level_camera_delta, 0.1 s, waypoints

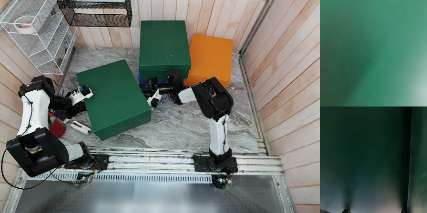R -96 728 504, -100 8 -3, -8 -96 26, 52. L -338 709 388, 50 82 27, 50 -2 -87, 0. Camera 860, 0 87 49, 100 0 0

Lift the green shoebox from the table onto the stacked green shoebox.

R490458468506479505499 L529449501513492486500
